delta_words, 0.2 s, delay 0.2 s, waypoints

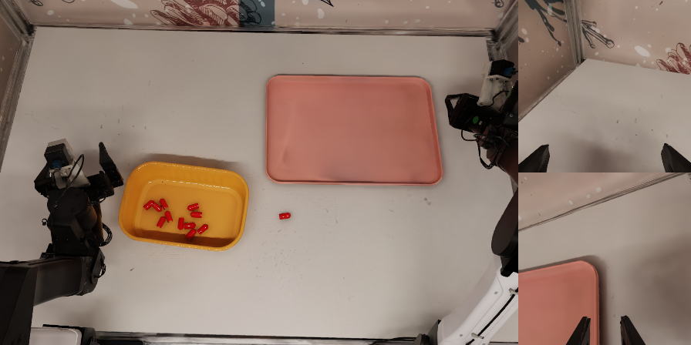R 422 865 513, -19 60 78, 93 36 -5, 23. L -342 810 361, -29 22 93, 95 -1 30, 88. Camera 930, 0 93 37, 100 0 0

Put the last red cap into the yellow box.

R right 1 up 12 tipaway 1 ccw 1 tipright 1 open 1 L right 0
